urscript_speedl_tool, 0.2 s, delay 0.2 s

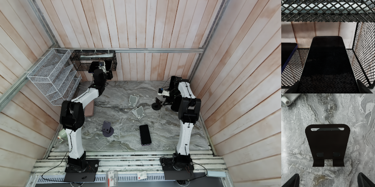R 198 790 580, -51 86 5, 14 2 99, 78. L -277 611 756, -1 11 99, 100 -1 1, 71. Camera 888, 0 77 64, 100 0 0

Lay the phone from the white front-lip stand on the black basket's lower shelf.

speedl(in_tool([0.000, 0.000, 0.000, 0.00, 0.00, 0.00]), a=5) # right
rq_move(46) # right
speedl(in_tool([0.002, -0.002, 0.000, 0.00, 0.00, 0.00]), a=5) # left
rq_move(173) # left
